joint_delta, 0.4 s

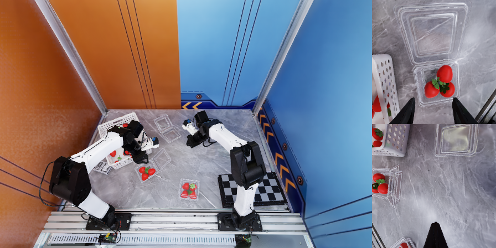R joints 24 107 83 -45 -27 -8, 365 -69 129, 12 54 -83, 62 -70 -36, 0. L joints -19 93 71 -62 14 40, 278 164 122, 2 -26 -96, -87 -48 11, 49. Camera -132 -66 892, 65 1 -76, 1 -100 -1

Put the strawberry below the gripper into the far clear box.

R500500500500500500501 L614578607414499657501
